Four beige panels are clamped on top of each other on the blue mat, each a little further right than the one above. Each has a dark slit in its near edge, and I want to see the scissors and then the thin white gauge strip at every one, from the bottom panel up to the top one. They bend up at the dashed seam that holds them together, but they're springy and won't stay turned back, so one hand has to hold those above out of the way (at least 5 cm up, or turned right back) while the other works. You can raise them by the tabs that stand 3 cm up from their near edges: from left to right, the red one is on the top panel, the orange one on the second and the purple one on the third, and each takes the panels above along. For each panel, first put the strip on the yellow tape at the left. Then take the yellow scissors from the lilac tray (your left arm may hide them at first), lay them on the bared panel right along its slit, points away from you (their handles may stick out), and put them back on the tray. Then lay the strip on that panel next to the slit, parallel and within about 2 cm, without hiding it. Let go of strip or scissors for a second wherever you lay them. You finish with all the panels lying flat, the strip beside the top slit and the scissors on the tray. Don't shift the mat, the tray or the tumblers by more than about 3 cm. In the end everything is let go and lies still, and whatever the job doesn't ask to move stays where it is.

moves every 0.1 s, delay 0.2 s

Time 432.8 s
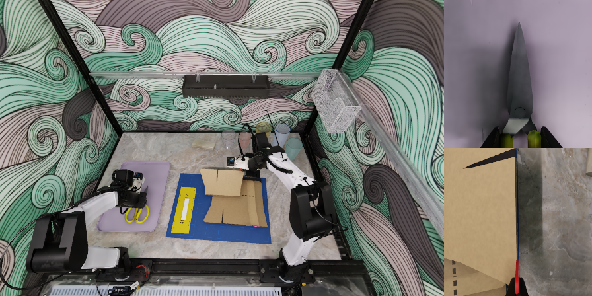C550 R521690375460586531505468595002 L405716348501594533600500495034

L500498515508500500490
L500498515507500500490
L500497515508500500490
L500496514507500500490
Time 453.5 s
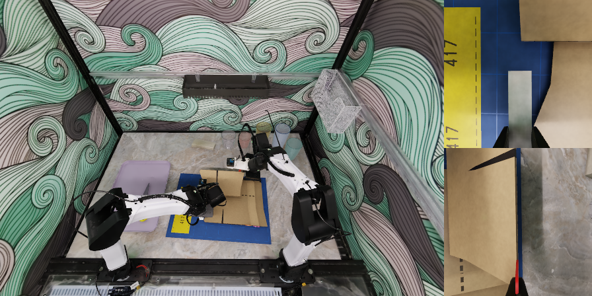C550 R520687372460586531505468595002 L475708337498593537600504497018

R498490460 L465482508505503496500
R498494457 L469488508505503496500
R498497456 L473494508505503496500
R498503456 L483502507505503496500
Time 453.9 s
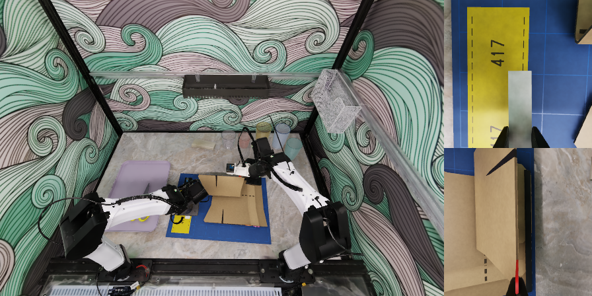C550 R520682361460586532505468594002 L461707338498593537600503497019

R498507456 L492507508505503496500
R499513458 L502505509506503495500
R499516460 L507503510507502495500
R499520465 L508500510506501495500
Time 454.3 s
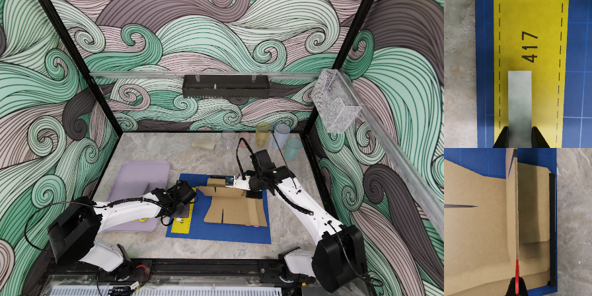C550 R518684344460587530505469595001 L452713337498593535600503496019

R499522470504501499499 L507500510505501496500
R500524477505501499499 L506498509505501497500
R500525481506501499499 L506496509505501497500
R501527485505501500499 L505494508505500498500
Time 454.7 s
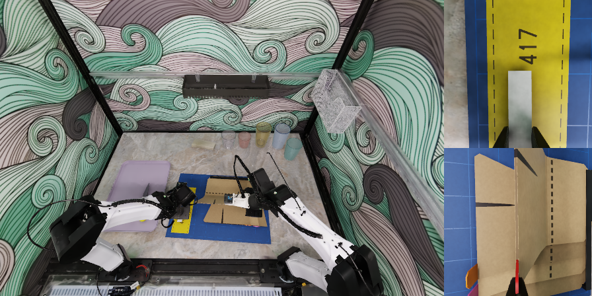C550 R518692331460588528505472596001 L453717338501593537600501495019

R501528487505501500499 L504492508504500498500
R502528491504501500499 L504491507504500498500
R502526494504501499499 L503490506504500498500
R502519497503501499499 L503490507504500498500
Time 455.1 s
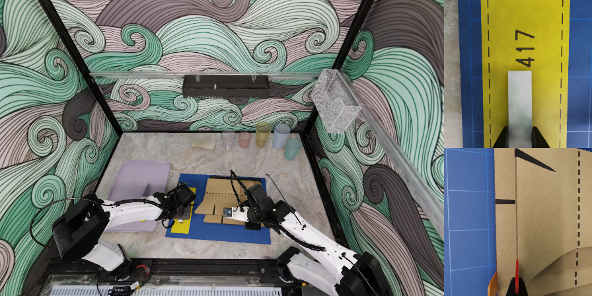C550 R517702325461587530505470595001 L453718338501593537600501495019

R502516499503501499499 L503490506504500498500
R503514500 L503490506504500498500
R503514501 L502491506504500499500
R503513501 L502491505503500499500
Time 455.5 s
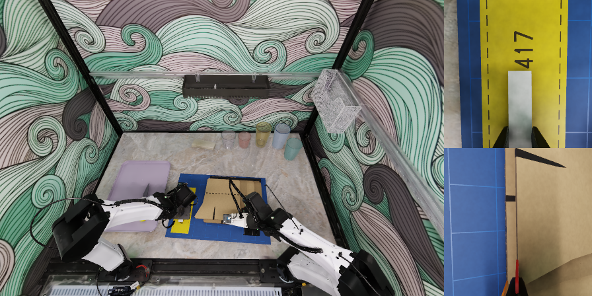C550 R517707323461587530505469595001 L454718338502593538600501494019

R503512502 L501493504
R503512502 L501495504
R503512502 L501496503
R503511502 L501497503
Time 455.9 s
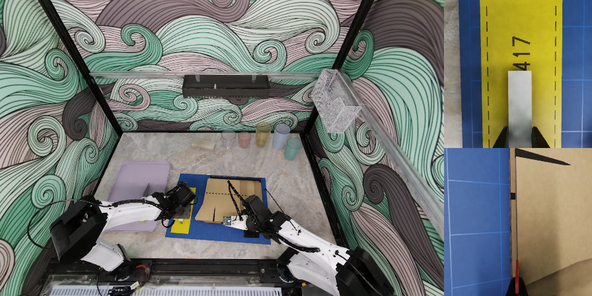C550 R517711322461587531505469595001 L454716339503592539600500494019

R503508502 L501498502
R503506502
R503504502
R503503502502500499519
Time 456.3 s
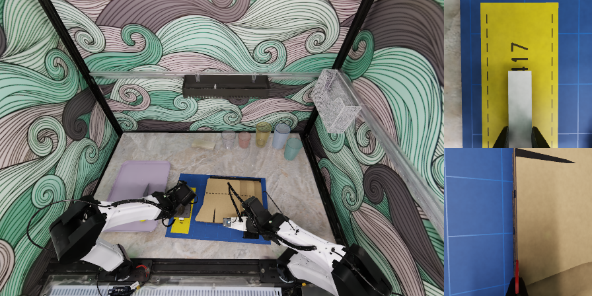C550 R517713322461587531505469595002 L454715340503591541600499494019

R503503502502500499519 L499501499
R504503503502500499514
R506503503
R506503502
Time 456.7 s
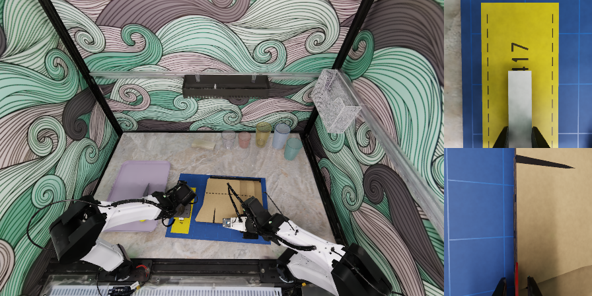C550 R516713322459586531504468595019 L454715340503591540600500494019

R505502502
R505502502500502499522
R504501502500502499522
R503500502500502499512
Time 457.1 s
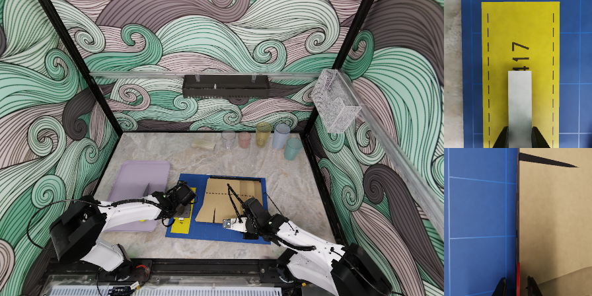C550 R517714322459586531504468595024 L454715340503592540600500494019

R502500501
hold
hold
hold
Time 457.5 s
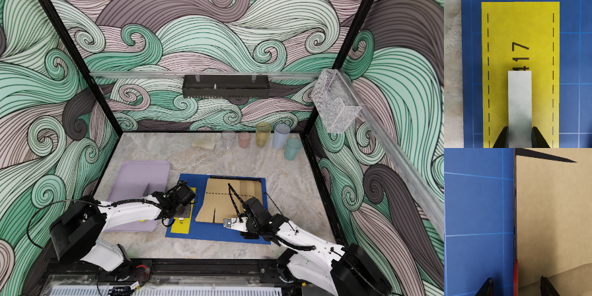C550 R517714323460586532504467594041 L454715340503592540600500494019

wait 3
R503494497 L500505499
R505489495 L500509499
R508480493 L500510500
R510474492 L500511499
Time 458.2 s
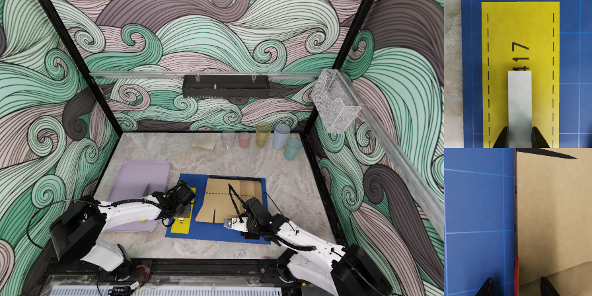C550 R518714322461587532505468595041 L454715340503591540600500494019

R514472493499501501500 L498510498500500500514
R518475492498501502500 L498509497500500500513
R522482491496502504500 L497508497499500501518
R523486490495502505500 L497507497499500501509
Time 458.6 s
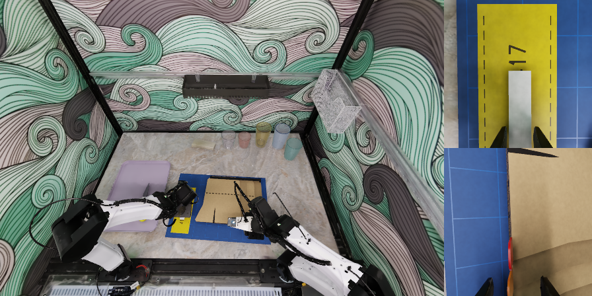C550 R523706322461585535510466593041 L455716341503591541600499494031

R523490492494502507500 L497497497499500501505
R521491494494502509500 L497487497
R520493496494502511500 L495476497
R518492497495500512500 L495464499
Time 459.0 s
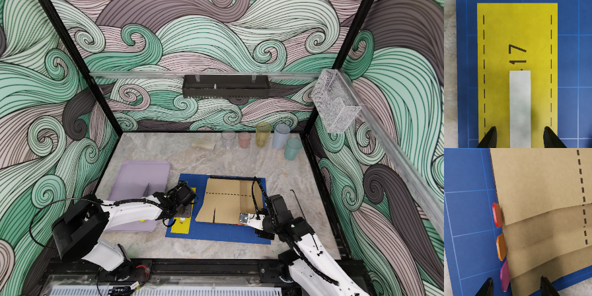C550 R534703322462585537523470593041 L454716340502592540600500494039

R516490498497499513500 L488464501
R515490499497499513500 L479472500
R513490499498498513500 L467486499498501502508
R511490499499498513500 L463493498497502502508
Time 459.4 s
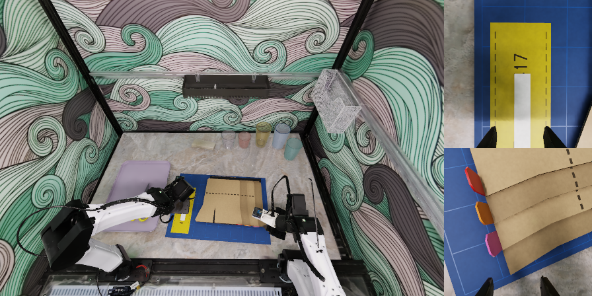C550 R544704322460584537536477591041 L453707342503591542600498496039

R507490500500497512500 L460499498497503501508
R503490500501497511500 L459504496497504501500
R497490499502495509500 L460506497497505501505
R493490499503495507500 L463505498498506500500
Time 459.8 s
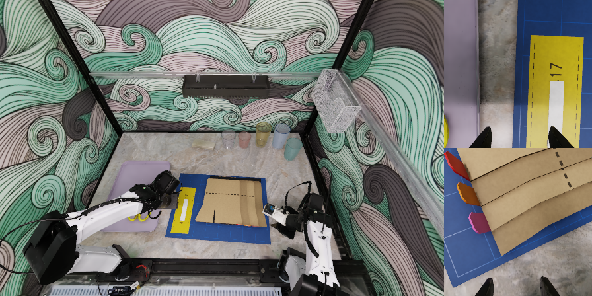C550 R552703323455582536543484589041 L438703344500591542600500500050

R490491499502495506500 L465505500498507500500
R490491499502496505500 L467506501499507499500
R491492499501497505500 L468507502500507499500
R491492499501498505500 L472507503501507498500
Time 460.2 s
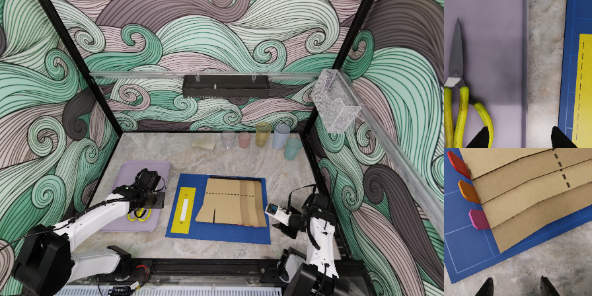C550 R552703323453581536542484589041 L425704345498592540600502501053

R493493499500498505500 L483504503501508498500
R495495499500499503500 L488502504502508498500
R497498500 L491502505502507498500
L489503504502506498500
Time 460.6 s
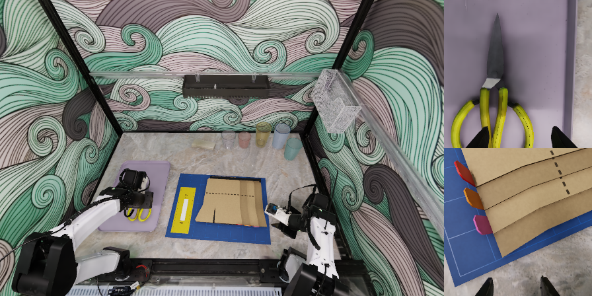C550 R551701323450579536541484590041 L413706345497592539600503500053

L491504503502505498500
L496504502502505497500
L499504502501505497500
L499503503501504497500
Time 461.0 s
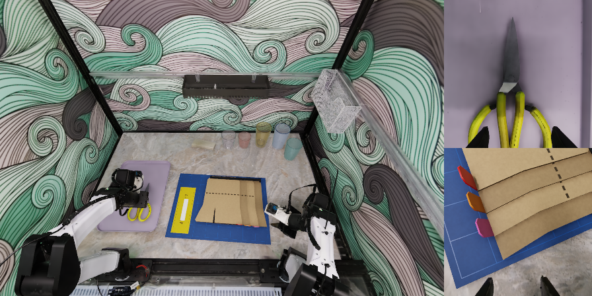C550 R550701323449578536541485590041 L407707346498592539600503498053

L498504503501504497500
L498504503502503497500
L498503504502503498500
L501503503502503498500
